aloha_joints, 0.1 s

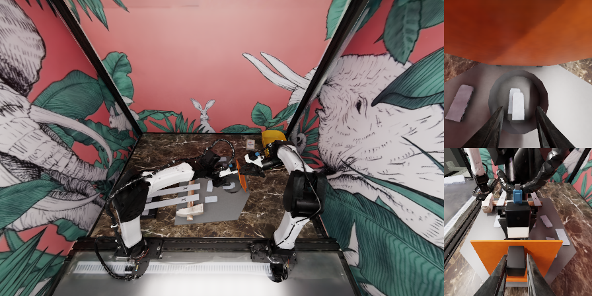R joints -3 110 88 -87 -62 -112, 317 -171 186, -10 89 -45, 99 12 0, 24. L joints -44 113 81 -22 23 29, 308 -92 102, 9 -68 -73, -99 -14 1, 46. Camera -43 -67 796, 64 1 -77, 3 -100 1
[-0.763, 1.964, 1.416, -0.380, 0.409, 0.502, 0.50, -0.046, 1.914, 1.528, -1.515, -1.083, -1.947, 0.26]

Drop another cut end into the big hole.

[-0.767, 1.947, 1.433, -0.473, 0.376, 0.519, 0.59, -0.040, 1.914, 1.527, -1.516, -1.077, -1.946, 0.11]
